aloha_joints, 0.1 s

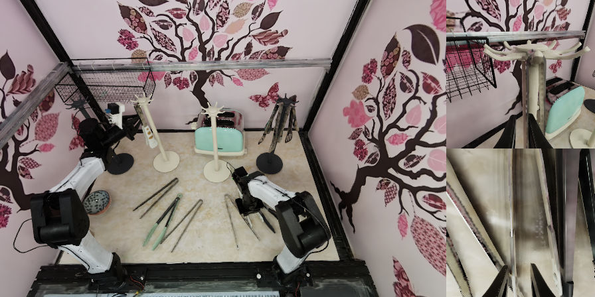R joints 24 95 56 -55 0 10, 233 -195 33, -4 -2 -100, 26 -96 1, 25. L joints 7 101 76 26 45 0, 516 242 336, 78 -62 1, -62 -78 -3, 14. Camera -108 -95 883, 64 0 -77, -2 -100 -2
[0.116, 1.756, 1.327, 0.449, 0.786, -0.001, 0.15, 0.425, 1.652, 0.978, -0.954, -0.004, 0.169, 0.27]

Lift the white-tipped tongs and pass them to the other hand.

[0.160, 1.689, 1.246, 0.452, 0.841, -0.004, 0.16, 0.429, 1.687, 0.931, -0.839, -0.009, 0.173, 0.28]
